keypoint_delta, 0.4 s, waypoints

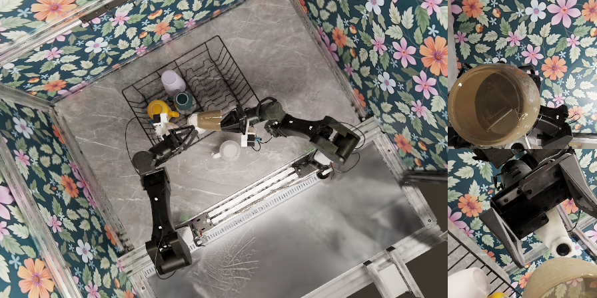R -16 977 128, -93 -14 -35, -8 -83 55, 6. L -107 932 110, 83 1 56, -1 -100 3, 88. Camera 1216, 0 100 5, 100 0 0

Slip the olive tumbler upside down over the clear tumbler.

R503491503501483503505492495 L500500500500494499500503500
